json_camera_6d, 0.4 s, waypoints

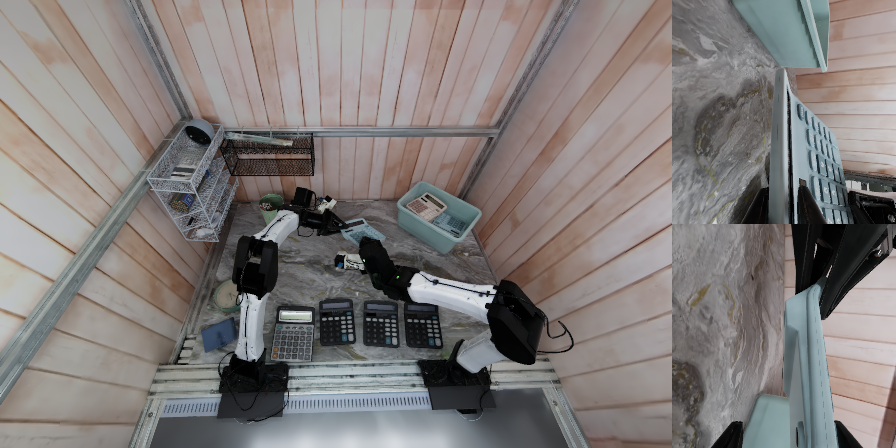R 98 75 847, -15 -42 90, -2 -90 -43, 49. L 28 13 916, 94 22 25, 33 -46 -82, 16. Camera 893, 0 -63 -78
{"right": {"position": [0.098, 0.075, 0.847], "rotation": [-0.988, 0.082, -0.129, -0.020, -0.904, -0.427], "gripper": 0.049}, "left": {"position": [0.028, 0.013, 0.916], "rotation": [0.067, -0.860, 0.506, 0.332, -0.459, -0.824], "gripper": 0.016}}

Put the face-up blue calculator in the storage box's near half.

{"right": {"position": [0.093, 0.062, 0.842], "rotation": [-0.984, 0.071, -0.161, 0.007, -0.899, -0.438], "gripper": 0.050}, "left": {"position": [0.029, 0.013, 0.916], "rotation": [0.067, -0.860, 0.507, 0.331, -0.460, -0.824], "gripper": 0.000}}
